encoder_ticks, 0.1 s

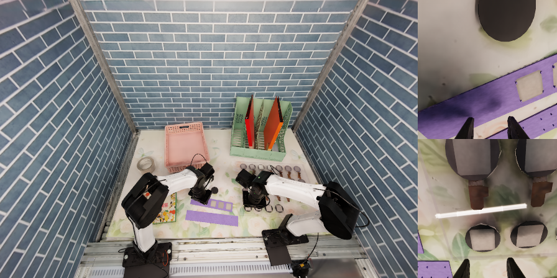R joints 40 76 41 -55 0 51, 144 -181 48, -2 -1 -100, -19 -98 1, 36. L joints -46 104 63 -46 11 -11, 199 50 29, -11 -17 -98, -58 -79 20, 32. Camera -139 68 891, 66 -8 -75, -11 -99 1
2507,2917,2517,1424,2044,2632,36,1521,3234,2764,1530,2177,1927,32

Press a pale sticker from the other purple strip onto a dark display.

2591,3004,2605,1449,2047,2755,36,1534,3203,2710,1596,2210,1921,25
